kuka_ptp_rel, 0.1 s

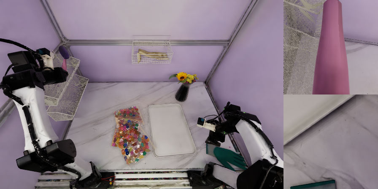R joints -22 71 54 -71 -11 -81, 197 -341 114, 11 17 -98, 87 -49 1, 91. L joints 27 96 122 -63 22 7, 407 443 400, 83 1 -56, 9 -99 12, 26. Camera -54 58 795, 64 -1 -77, -1 -100 1

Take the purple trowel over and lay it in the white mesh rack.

R: PTP_REL {A1 -0.90, A2 -0.72, A3 -1.00, A4 0.22, A5 1.69, A6 -2.19}
R: GRIP(91.9)
L: PTP_REL {A1 1.89, A2 2.03, A3 2.52, A4 -1.56, A5 0.87, A6 0.76}
L: GRIP(0.0)
